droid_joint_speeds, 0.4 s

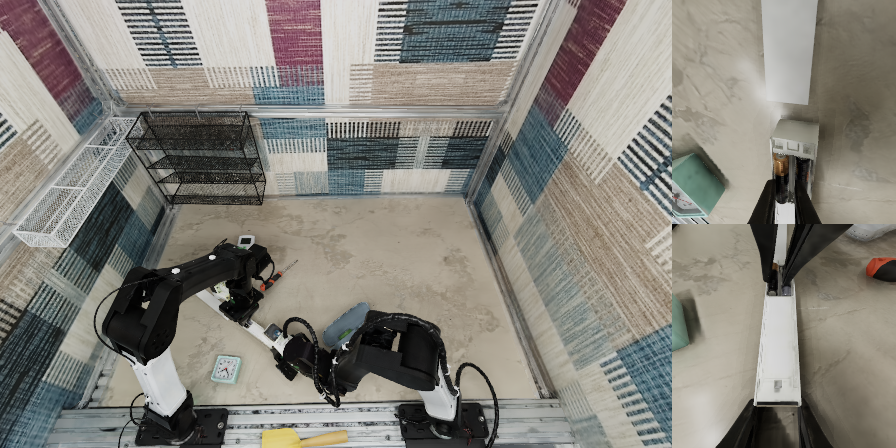R joints 72 113 38 42 14 8, 180 100 13, 49 69 -54, 82 -58 0, 28. L joints -25 106 69 -65 -2 -80, 248 200 36, -20 14 -97, 79 -56 -25, 14. Camera -114 -61 890, 64 0 -77, -2 -100 -1

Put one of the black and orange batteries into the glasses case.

[0.00, 0.00, 0.00, 0.00, 0.00, 0.00, 0.89, -0.01, 0.00, 0.00, -0.01, -0.01, -0.01, 0.97]
